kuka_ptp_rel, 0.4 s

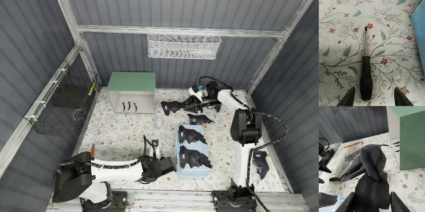R joints 5 128 108 -62 -73 -67, 433 -98 188, -6 96 -27, 97 -1 -25, 46. L joints -72 83 41 -29 -34 -62, 174 67 69, 61 -9 -78, -9 -99 5, 50. Camera -114 58 877, 62 -1 -78, -1 -100 1

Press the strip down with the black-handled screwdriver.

R: GRIP(34.8)
L: PTP_REL {A1 -0.71, A2 0.45, A3 -0.38, A4 -0.32, A5 -0.14, A6 -0.12}
L: GRIP(50.4)
